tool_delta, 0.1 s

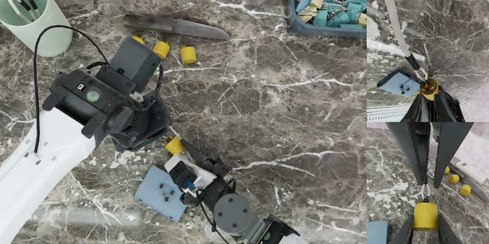R 8 679 53, -61 34 72, 68 -24 69, 31. L -29 646 85, 38 92 -7, 84 -31 44, 18. Camera 768, 2 99 16, 100 -2 0

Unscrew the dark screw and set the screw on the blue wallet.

R500500500500500500469 L500498507500500500499
